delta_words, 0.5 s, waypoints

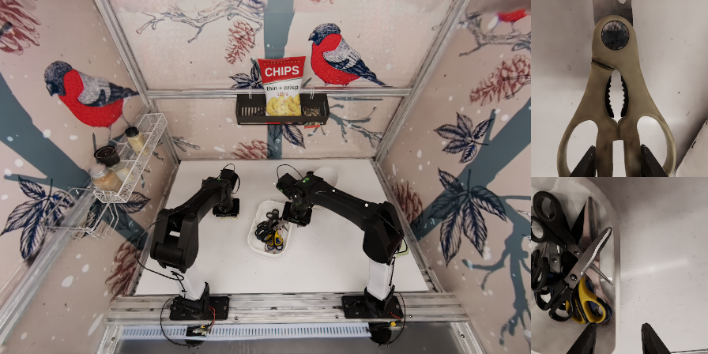R 108 768 421, -8 100 2, 95 9 -29, 34. L -157 799 480, 0 99 15, 100 -1 4, 32. Camera 883, 0 76 65, 100 0 0

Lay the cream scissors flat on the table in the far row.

R down 2 tipaway 0 close 1 L left 44 down 25 away 66 tipaway 3 cw 5 tipright 4 close 32
